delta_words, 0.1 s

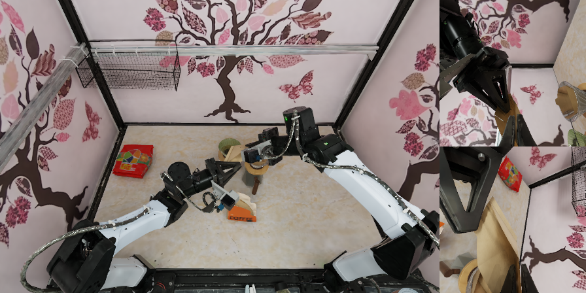R 97 559 476, -72 54 43, -21 -76 61, 8. L 50 587 420, 91 -8 41, 6 100 6, 1. Camera 885, 0 76 65, 100 0 0

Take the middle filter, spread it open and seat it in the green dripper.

R up 1 away 2 cw 1 close 1 L right 0 close 1
